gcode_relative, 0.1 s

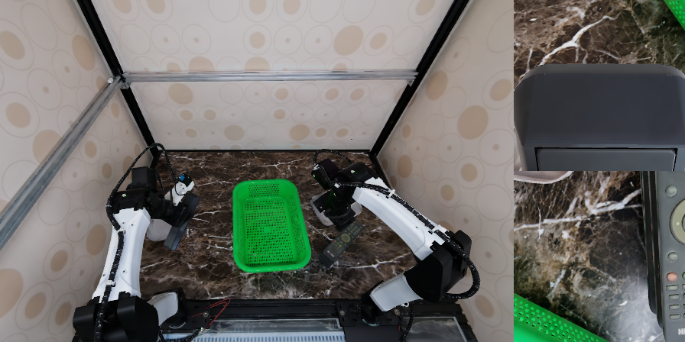R 245 -189 196, 10 -8 -99, -83 -55 -4, 73. L 261 288 216, 41 -32 -86, -52 -85 7, 47. Camera -129 65 881, 65 -1 -76, -1 -100 1

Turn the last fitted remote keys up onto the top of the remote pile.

T1 G91 G1 X4.2 Y7.9 Z5.4 A3.6 B1.9 C-0.6 S73.1
T2 G91 G1 X0.1 Y-10.8 Z7.5 A-2.3 B-2.6 C-1.5 S2.8
